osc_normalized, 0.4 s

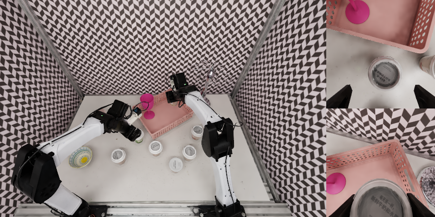R 575 -113 162, 64 19 -75, 30 -95 1, 70. L 361 114 123, 35 -29 -89, -65 -76 -1, 88. Camera -44 -55 793, 64 1 -77, 0 -100 -1

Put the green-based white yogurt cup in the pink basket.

[0.053, -0.029, -0.010, 0.006, 0.005, -0.007, -0.44, 0.000, 0.000, 0.000, -0.001, 0.004, 0.001, -0.88]
